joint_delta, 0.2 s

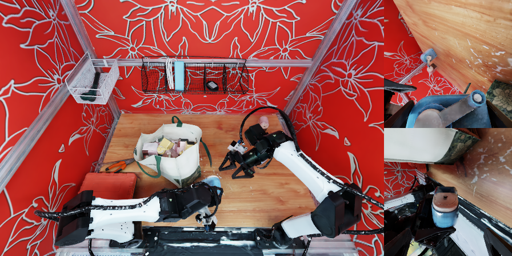R joints 23 84 75 -72 -48 22, 199 -82 220, -20 73 -66, 0 -67 -74, 90. L joints -74 68 40 -10 -21 108, 142 -17 158, 53 -61 -59, 10 74 -67, 85. Camera -135 67 880, 65 0 -76, 0 -100 0

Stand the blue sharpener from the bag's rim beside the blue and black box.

R500500500500500500501 L500500500501499500459
